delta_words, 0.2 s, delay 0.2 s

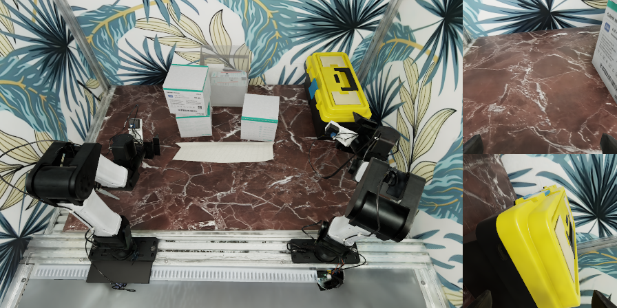R 383 663 567, -7 22 97, 36 -91 23, 80. L -328 748 585, -2 35 94, 100 9 -1, 95. Camera 832, -1 83 56, 100 1 0

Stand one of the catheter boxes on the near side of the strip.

R left 65 down 4 near 8 tipnear 21 ccw 7 tipleft 7 close 6 L right 112 up 12 near 11 tipaway 7 cw 24 tipleft 34 close 14
